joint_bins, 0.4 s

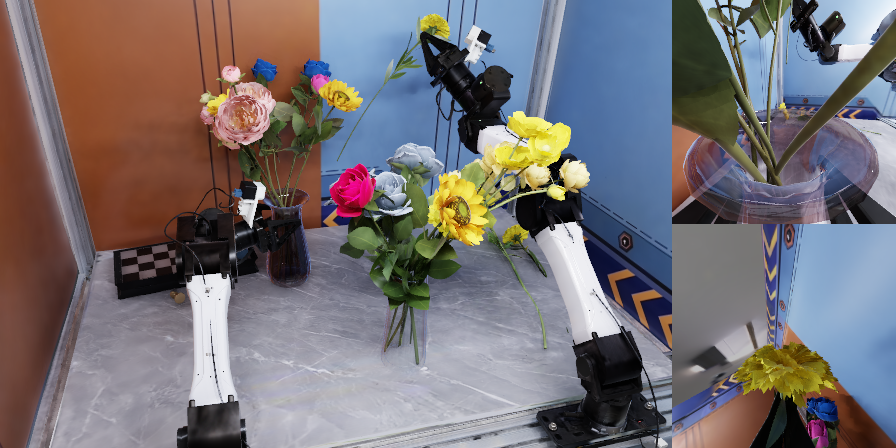R joints 3 142 142 49 -28 81, 614 -203 515, 55 49 67, 80 -10 -59, 3. L joints -4 150 97 80 70 -26, 550 116 159, 25 -96 16, -97 -25 -1, 71. Camera -512 271 721, 85 -21 -48, -24 -97 0

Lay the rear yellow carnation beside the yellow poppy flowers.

118 128 130 85 107 115 0 128 128 127 125 130 131 231
